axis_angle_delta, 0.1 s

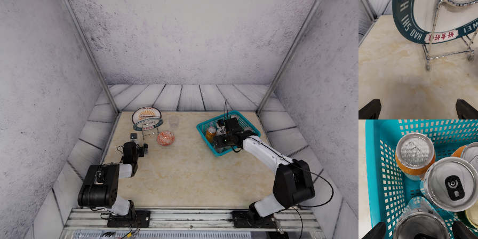R 380 -187 141, 51 15 -85, 29 -96 0, 76. L 385 325 82, 87 9 -48, 8 -100 -6, 88. Camera -125 53 898, 66 1 -75, 0 -100 -1

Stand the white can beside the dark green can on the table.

right position: 0.1 0.0 -1.0; rotation: 0.56 -0.82 0.08 0.4; gripper: 7.5
